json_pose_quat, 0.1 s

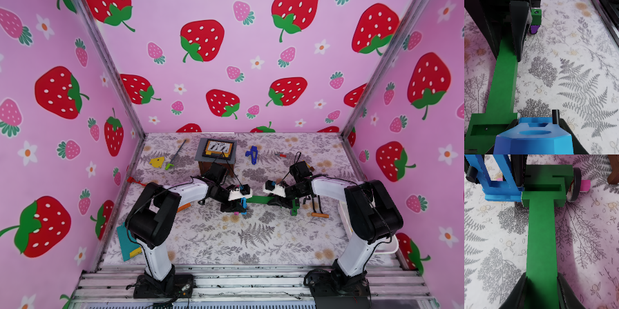R 311 -100 46, 7 71 -70, 100 -10 1, 28. L 275 19 69, -10 -76 -64, -99 11 3, 39. Camera -122 61 885, 64 0 -77, -1 -100 -1
{"right": {"position": [0.311, -0.100, 0.046], "rotation": [0.257, -0.682, -0.621, -0.288], "gripper": 0.028}, "left": {"position": [0.275, 0.019, 0.069], "rotation": [0.323, 0.607, -0.673, 0.273], "gripper": 0.039}}

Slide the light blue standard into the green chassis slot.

{"right": {"gripper": 0.000}, "left": {"position": [0.282, 0.017, 0.072], "rotation": [0.314, 0.601, -0.677, 0.286], "gripper": 0.000}}
